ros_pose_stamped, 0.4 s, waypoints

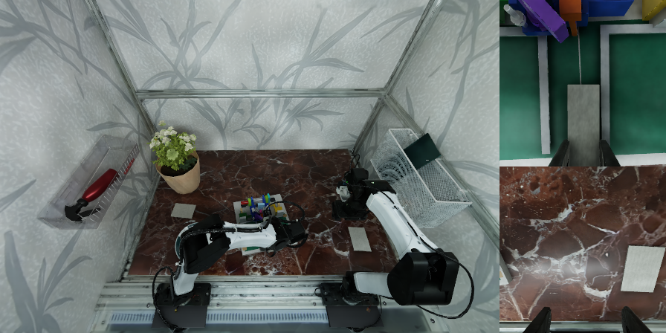R 243 -305 153, 13 0 -99, 0 -100 0, 59. L 194 -22 47, 38 5 -92, 16 -99 1, 25. Camera -125 54 902, 64 0 -77, 0 -100 -1
right_pose: {position: {x: 0.2434, y: -0.3049, z: 0.1525}, orientation: {x: 0.998, y: -0.002, z: 0.067, w: 0.002}}
right_gripper: {position: 0.0594}
left_pose: {position: {x: 0.1942, y: -0.0223, z: 0.0474}, orientation: {x: -0.977, y: -0.081, z: -0.198, w: 0.010}}
left_gripper: {position: 0.0246}

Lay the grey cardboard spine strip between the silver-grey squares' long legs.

right_pose: {position: {x: 0.2435, y: -0.3050, z: 0.1526}, orientation: {x: 0.998, y: -0.002, z: 0.067, w: 0.002}}
right_gripper: {position: 0.0598}
left_pose: {position: {x: 0.2057, y: -0.0146, z: 0.0401}, orientation: {x: -0.972, y: -0.098, z: -0.213, w: 0.021}}
left_gripper: {position: 0.0000}
